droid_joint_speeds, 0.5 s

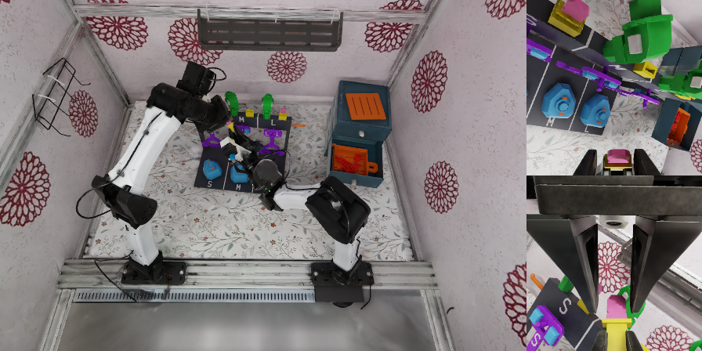R joints 49 107 53 71 19 -40, 375 46 288, 84 47 28, 27 -79 55, 14. L joints -27 109 126 -73 10 -53, 394 73 314, 42 -41 -81, 26 -80 54, 31. Camera -150 -33 972, 48 -1 -88, 0 -100 2

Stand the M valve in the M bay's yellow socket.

[0.00, 0.00, 0.00, 0.00, 0.00, 0.00, 1.00, 0.00, 0.00, 0.01, 0.00, 0.00, 0.00, 0.68]
